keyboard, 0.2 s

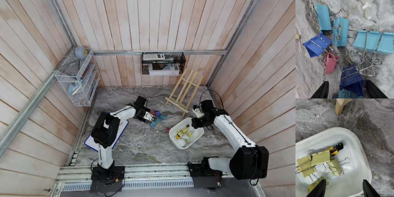R 344 768 391, -6 97 25, 98 1 22, 60. L 1 831 497, 43 86 28, -43 47 -77, 55. Camera 884, 0 78 63, 100 0 0

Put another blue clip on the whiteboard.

R> d52 r7 s3 k2 e13 L> d2 f5 s1
